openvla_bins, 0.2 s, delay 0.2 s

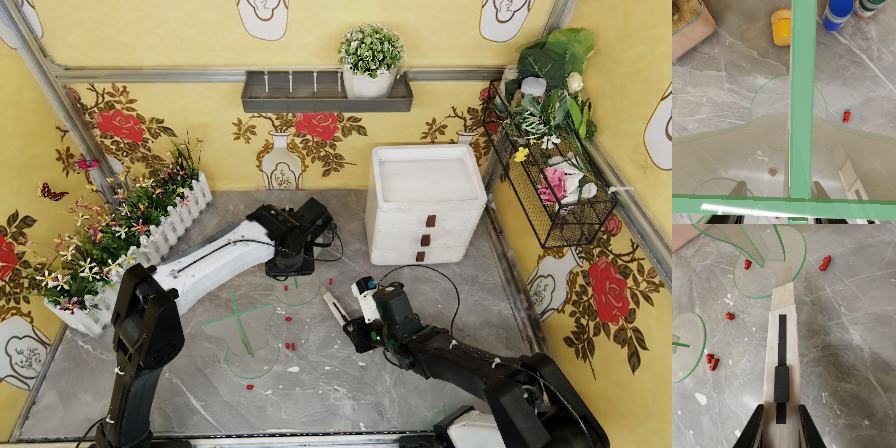R 36 235 887, -56 11 82, 82 -10 57, 25. L -104 100 896, -8 34 94, 99 -6 11, 43. Camera 894, 1 -64 -76

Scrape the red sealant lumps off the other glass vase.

128 128 128 128 128 128 0 128 119 113 135 134 125 119
